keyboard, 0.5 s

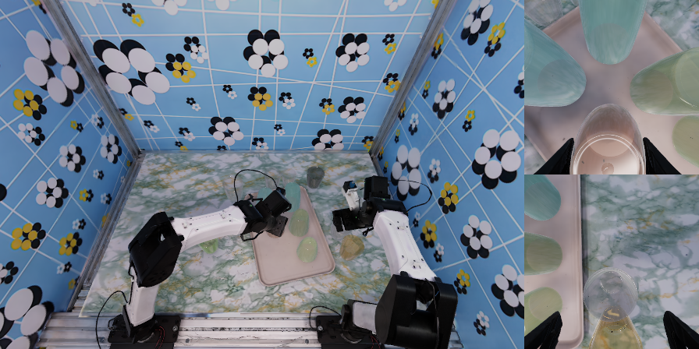R 285 740 409, -7 91 40, 98 0 19, 91. L 38 787 430, 28 85 45, 88 -5 -47, 60. Camera 876, -1 77 64, 100 1 0

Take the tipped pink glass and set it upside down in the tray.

L> d1 f10 x41
